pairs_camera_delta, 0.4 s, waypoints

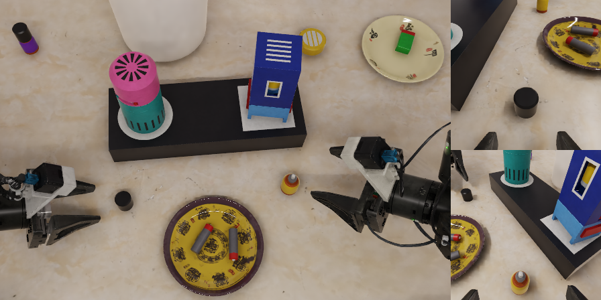R 149 35 680, -82 -23 52, 44 -83 33, 68. L -210 83 734, 87 -3 50, 27 87 -41, 45. Camera 745, 2 -42 -91

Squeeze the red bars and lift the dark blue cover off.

R: position x=-6 y=-31 z=-52 rotation rx=-9.2 ry=+13.0 rz=+25.1 grip=+12 | L: position x=+0 y=+0 z=+0 grip=+1
